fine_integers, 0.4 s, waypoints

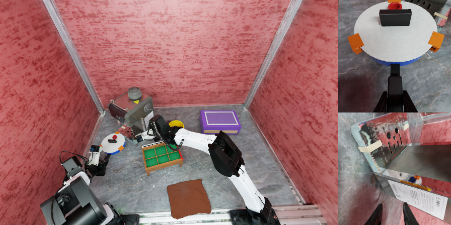R 439 165 117, 64 50 -58, 51 28 81, 24. L 273 410 64, 75 -16 -65, -16 -99 6, 18. Camera -99 62 803, 70 -1 -71, -4 -100 -2
43869,16505,11699,12067,22035,11836,2367,27268,41012,6405,27426,-1779,12578,1810

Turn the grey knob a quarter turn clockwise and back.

43198,17893,12883,11469,22348,12418,2368,28560,41886,7427,27656,-2028,13392,0
